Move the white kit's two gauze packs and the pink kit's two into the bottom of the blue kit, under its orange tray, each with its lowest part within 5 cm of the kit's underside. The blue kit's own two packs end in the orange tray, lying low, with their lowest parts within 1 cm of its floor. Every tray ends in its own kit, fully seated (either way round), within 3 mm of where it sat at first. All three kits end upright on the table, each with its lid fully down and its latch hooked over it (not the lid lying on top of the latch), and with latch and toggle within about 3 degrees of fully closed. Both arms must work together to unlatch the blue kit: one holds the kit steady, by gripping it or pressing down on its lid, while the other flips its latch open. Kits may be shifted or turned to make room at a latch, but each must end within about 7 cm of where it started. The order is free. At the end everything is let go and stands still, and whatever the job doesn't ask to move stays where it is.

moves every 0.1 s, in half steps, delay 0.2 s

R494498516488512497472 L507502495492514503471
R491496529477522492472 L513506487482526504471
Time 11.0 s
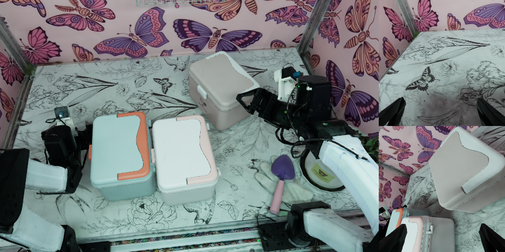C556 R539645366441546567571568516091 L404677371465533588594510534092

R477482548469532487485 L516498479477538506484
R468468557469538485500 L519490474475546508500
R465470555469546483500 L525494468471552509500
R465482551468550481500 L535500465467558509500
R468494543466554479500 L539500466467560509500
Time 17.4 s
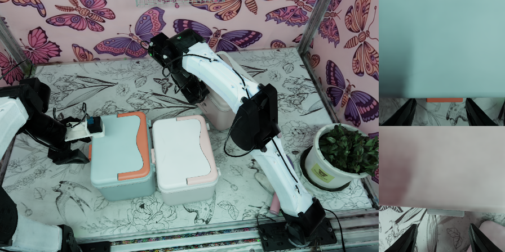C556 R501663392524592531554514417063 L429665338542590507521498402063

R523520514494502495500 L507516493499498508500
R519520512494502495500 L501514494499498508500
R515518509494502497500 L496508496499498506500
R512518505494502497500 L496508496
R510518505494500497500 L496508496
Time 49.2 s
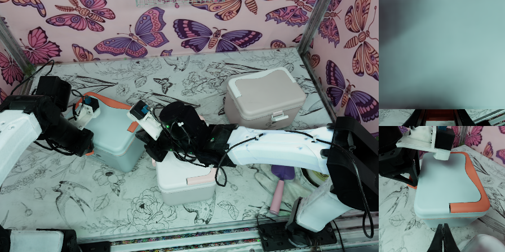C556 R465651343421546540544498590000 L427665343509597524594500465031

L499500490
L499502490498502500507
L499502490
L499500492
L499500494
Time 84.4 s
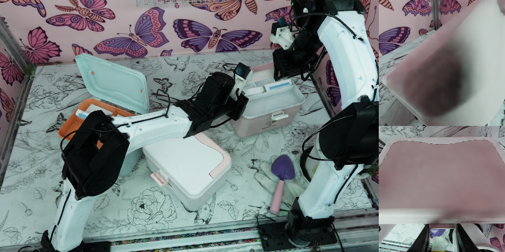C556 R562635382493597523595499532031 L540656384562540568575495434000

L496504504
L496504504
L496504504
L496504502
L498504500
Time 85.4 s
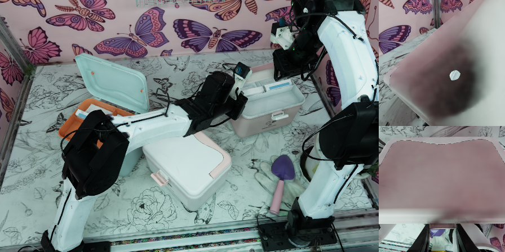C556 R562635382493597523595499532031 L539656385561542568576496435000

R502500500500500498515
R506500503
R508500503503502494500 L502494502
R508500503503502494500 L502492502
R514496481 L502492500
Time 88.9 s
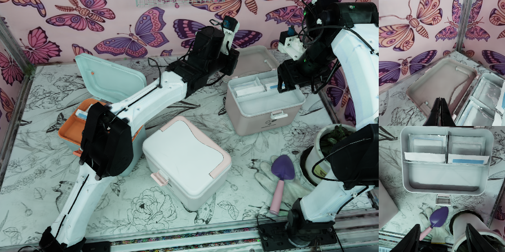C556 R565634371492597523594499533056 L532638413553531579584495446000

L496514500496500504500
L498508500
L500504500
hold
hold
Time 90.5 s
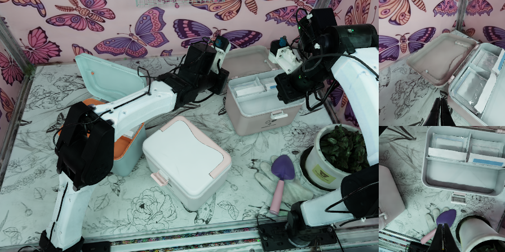C556 R556634361484594532590501543000 L524647399550546573583497445000

R427496449520476518500 L464460414493502505540
R425490443524476520500 L459458408491502507523
R427488445524478522500 L455458405489502509516
R427490449522478524500 L454464409489500509505
R431492449522478524500 L450476409487500511500
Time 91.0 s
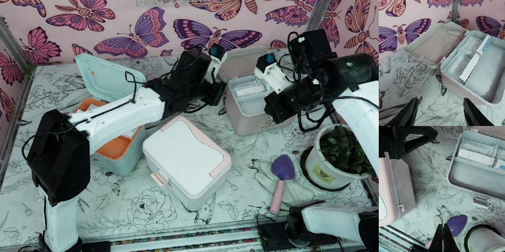C556 R546635350473588538582500557000 L518645386550552569582498442060

R433494449522478526500 L449486407487500513500
R436494450520478526500 L448490409485500513500
R440494450519480528500 L446488409485500511500
R442494452519480528500 L446488409485500511500
R444496452520480526500 L444490410487500511500
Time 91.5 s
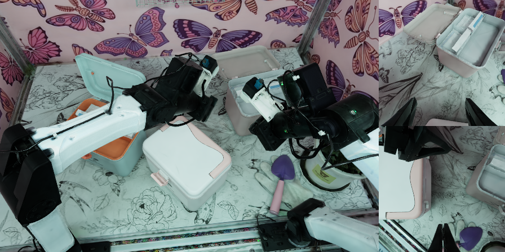C556 R536637337458580543571500570000 L510645370546563562580500440062

R448494455520480526500 L444492410487500511500
R454494457520480526500 L444494408487500511500
R457494462519482528500 L444496412485498511500
R459496462520482526500 L444498410485498511500
R460494460519482528500 L440500412485498513500
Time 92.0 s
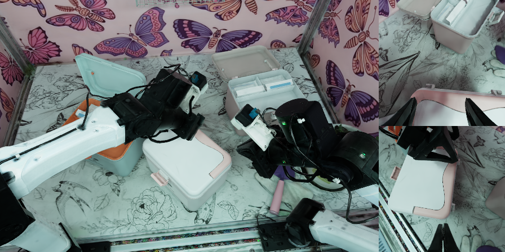C556 R528640325440569541557501582000 L501646354542573554579500438062

R459492462519482528500 L440504412485500513500
R464496458514480525500 L438504412485500513500
R468502455512480523500 L438506410485500513500
R471504451508478523500 L440508412485500511500
R479496470506486519500 L442506414487500511500
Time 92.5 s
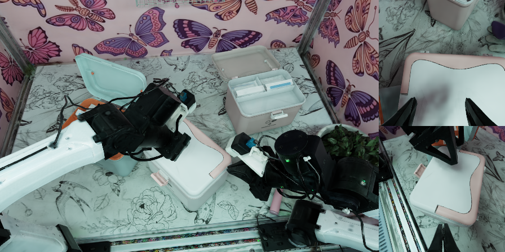C556 R522645314427559535541498591000 L491648339537581546577500436062

R485484491504496516500 L445506422487500509500
R487476505503504514500 L452504433489500507500
R489476505501504512500 L457504444491500507500
R492480503501502510500 L468502455493500505500
R492482501501502510500 L474500459496500504500
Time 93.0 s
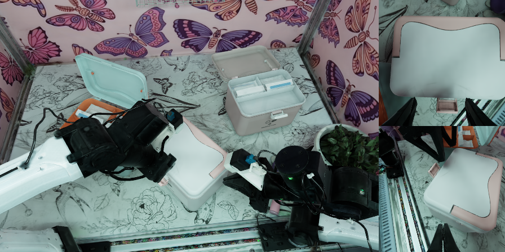C556 R520648309421554530533497594000 L483649326533586538576500435062

R492484501501502508500 L475498463
R494488499499500506500 L475496467498500500500
R498494500 L477494472
L479494472498500500500
L481496472
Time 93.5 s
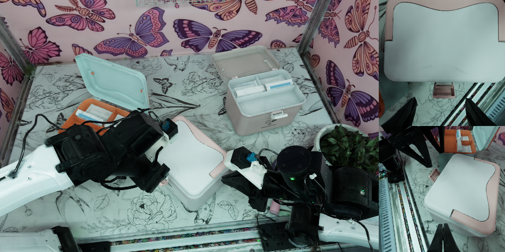C556 R519646310420551531534498594000 L480650321532588536574500433062

L483496472
L484496476
L488494481
L489496485
L489496487
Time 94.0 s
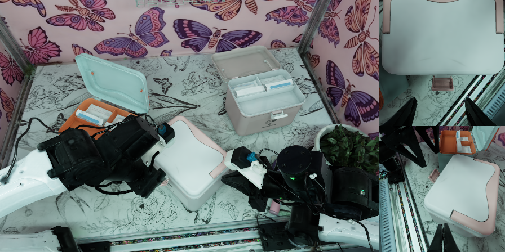C556 R519646310420551531534498594000 L478650318532588534574500433062

L489494489
L489494489
L491494491
L494498495
L496502500
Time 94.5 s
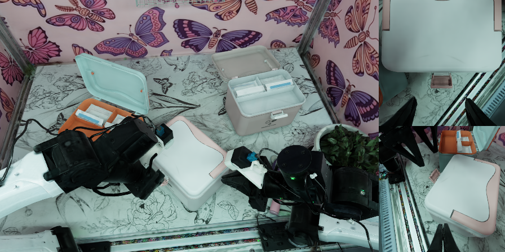C556 R519646310419551530534498594000 L477650317533588534574499433062

hold
hold
hold
hold
L500510500491502509494
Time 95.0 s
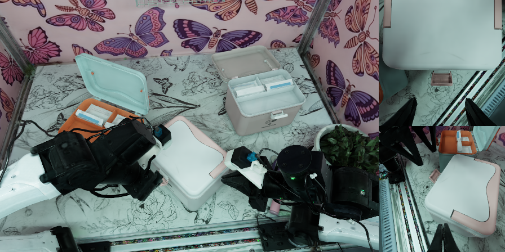C556 R519646310419551530534498594000 L477650316532588535575499433062

L500520498480504518494
L511526507476504524500
L527520517474504522500
L530520525479502514500
L528520525483502508500
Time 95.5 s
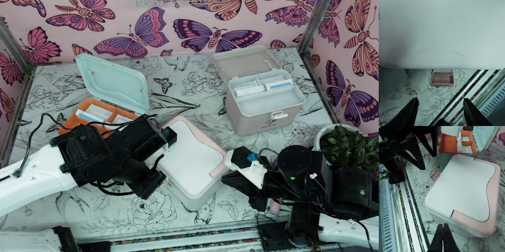C556 R519646310419551530534498594000 L477654317522593528574502433057

L524520520487502505500
L519510514492502501500
L513508509494502499500
L506508505
L506512505
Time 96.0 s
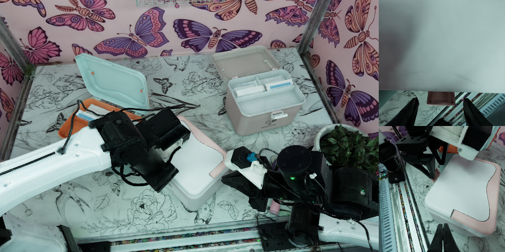C556 R519646310420551530534498594000 L481660321514597520575503434057

L504518502494502497500
L502520502494502499500
L502520502494502499500
L502520502494502499500
L502518502494502499500
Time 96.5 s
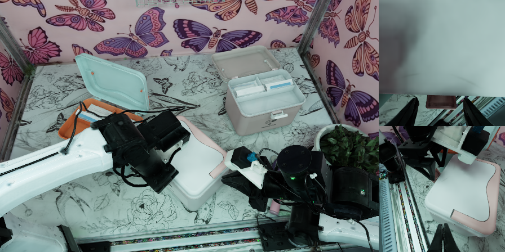C556 R519646310419551530534498594000 L481662320514597519575502434057

L504512502
L506508503
L504508502
L504508502
L504508502
L504506502
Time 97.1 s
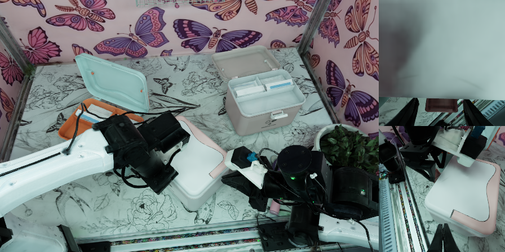C556 R519646310419551530534498594000 L481663320513597519575502434057

L502504500
hold
hold
hold
hold
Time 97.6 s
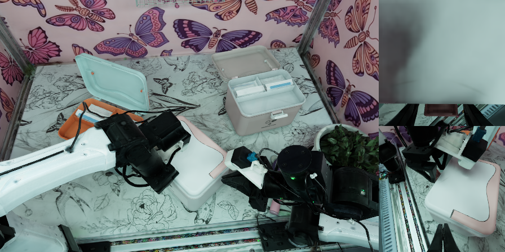C556 R519646310419551530534498594000 L481664321514598516574501433057

L506498505504500498490
L509496509504500496490
L509496509506500497494
L507496509
L507496509
L507496507
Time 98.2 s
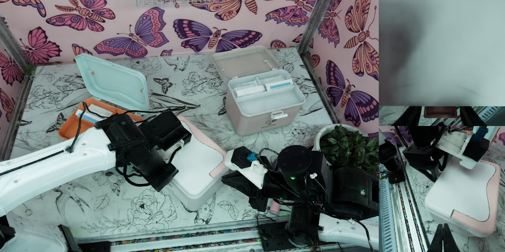C556 R519646310419551530534498594000 L482664321515597517574500433047

L507496507
L507496507
L507496507
L507496507504500496485
L507496507504500496485
L507496507504500496492
L505496507
L505496507
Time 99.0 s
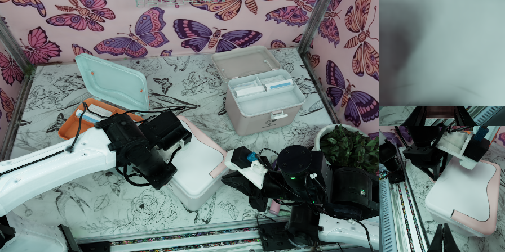C556 R519646310419551530534498594000 L482664321516597517574500432033

L505496507
L502502502
L498508500
L494512495
L492508495
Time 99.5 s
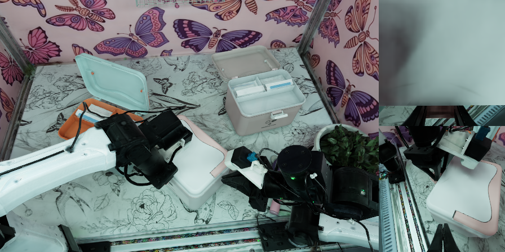C556 R519646310419551530534498594000 L483664322517597518574500433033

L495500493
L492500495
L492500495
L492500495500498500494
L493500493500498500494
L495500493
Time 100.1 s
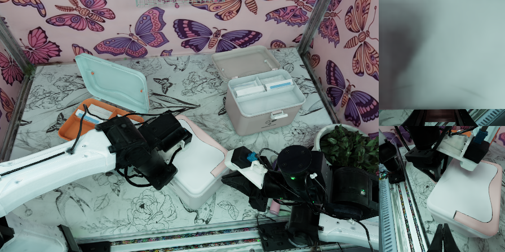C556 R519646310419551530534498594000 L483665322517597519574500433032

L492500495
L492500495
L492500495498500504507
L494500495
L492500495
L494500495
L494500495
L494500495
L496500498
L496500498
L496500498
L496500498
hold
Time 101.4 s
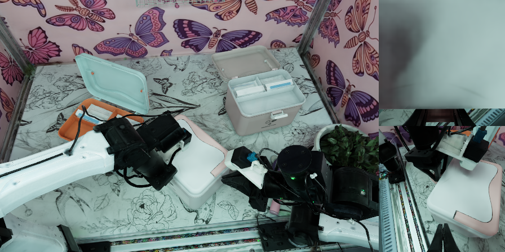C556 R519646310419551530534498594000 L483665322518596520574500433031

hold
hold
L489488491489500513500
L479476484478500524500
L485454489471500531500
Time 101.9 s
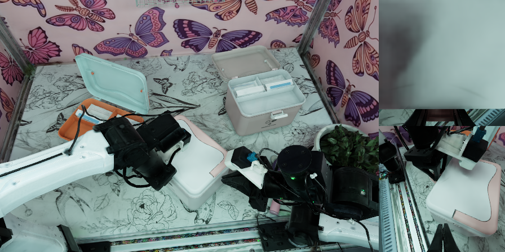C556 R519646310419551530534498594000 L482665321517597519574500433031

L491442491469500531500
L500430502480500518500
L507424511494500503500
L514418517507500489500
L522416524516502479500
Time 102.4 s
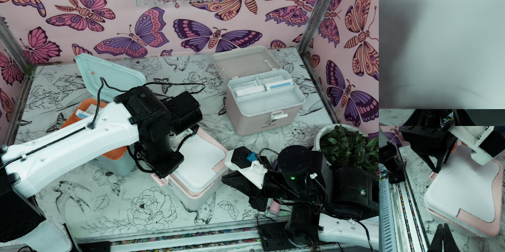C556 R519646310419551530534498594000 L483654322501600505574503433031

L529424529520502478500
L535428533520502476500
L531448529518502480500
L524470522513502485500
L518488518509502491500
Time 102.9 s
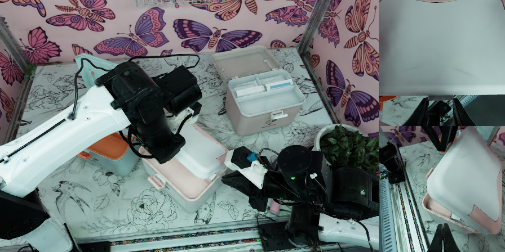C556 R519646310419551530534498594000 L486639325510599513575501433031

L518490518507502491500
L518490518507502491500
L518490518507502491500
L517492516507502491500
L517492516507502491500
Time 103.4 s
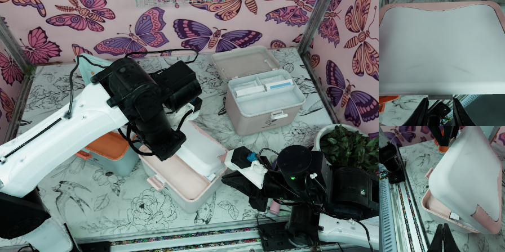C556 R519646310419551530534498594000 L487637326511598514575501433031

L515494513507502493500
L515494511505500492500
L511496509505500494500
L509496507503500494500
L506498505
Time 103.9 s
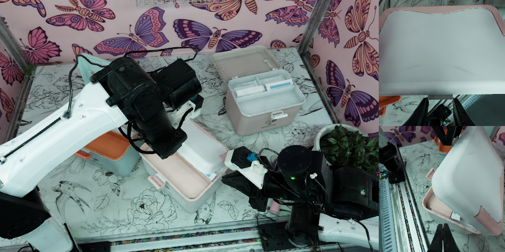C556 R519646310419551530534498594000 L488637327513598516574501433031

hold
hold
hold
L498502496
L498502496
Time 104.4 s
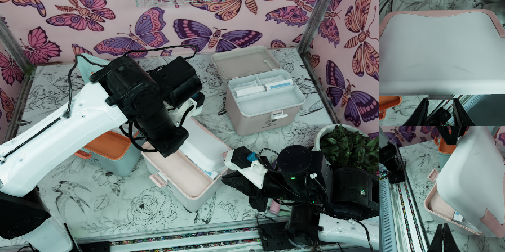C556 R519646310419551530534498594000 L489636328516597518574500433031

L498502496
L498502496
L498502496
L498502496
L498502496
L498502496
L496502498
L496502498
L496502498
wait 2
R477500506503500506500
R457500512505500511500
R442512517503500510500 L496502498500500502526
R438528518 L496502498500500502526
R446544515500498498500 L496500496511498491536
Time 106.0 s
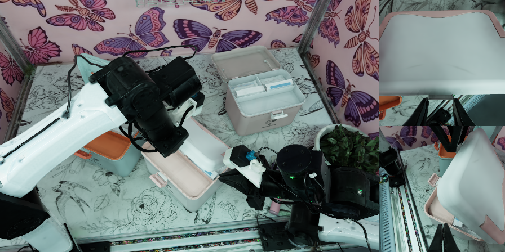C556 R516645310418548531534498594000 L489636328516597518574500433036

R453552512498498496500 L493498493522494480521
R467538505 L486496483533494469511
R480522502 L486490483542492462500
R488504499 L491496485544494458500
R492500499 L499502492544494456500
